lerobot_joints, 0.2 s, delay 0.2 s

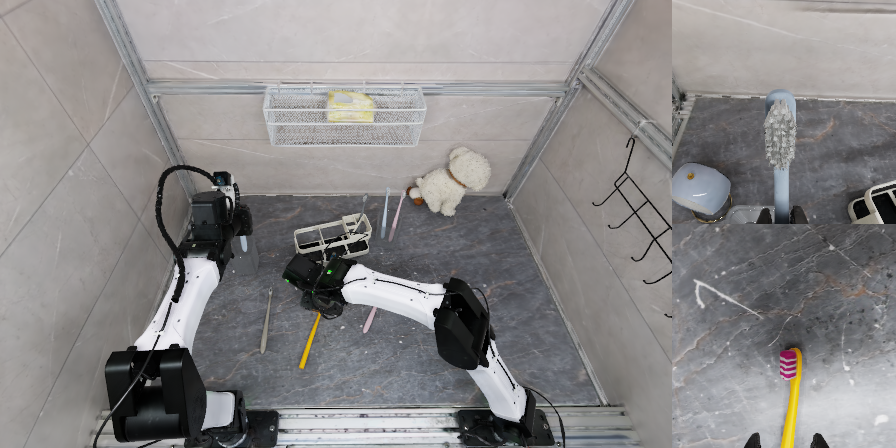R joints 61 129 110 -56 13 71, 276 114 85, 32 11 -94, -18 -97 -17, 26. L joints 2 78 62 -11 2 0, 436 321 272, 89 0 -46, 2 -100 3, 7. Camera -122 86 885, 64 -1 -77, -1 -100 1
{"right_j1.pos": 61.0, "right_j2.pos": 129.3, "right_j3.pos": 110.1, "right_j4.pos": -56.0, "right_j5.pos": 13.0, "right_j6.pos": 71.0, "right_grip.pos": 27, "left_j1.pos": 2.4, "left_j2.pos": 78.2, "left_j3.pos": 61.9, "left_j4.pos": -10.9, "left_j5.pos": 1.9, "left_j6.pos": -0.1, "left_grip.pos": 7}

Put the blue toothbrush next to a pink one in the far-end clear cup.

{"right_j1.pos": 61.1, "right_j2.pos": 138.5, "right_j3.pos": 126.1, "right_j4.pos": -71.2, "right_j5.pos": 2.5, "right_j6.pos": 75.2, "right_grip.pos": 28, "left_j1.pos": 8.6, "left_j2.pos": 82.8, "left_j3.pos": 52.7, "left_j4.pos": 16.1, "left_j5.pos": 8.9, "left_j6.pos": 1.2, "left_grip.pos": 0}
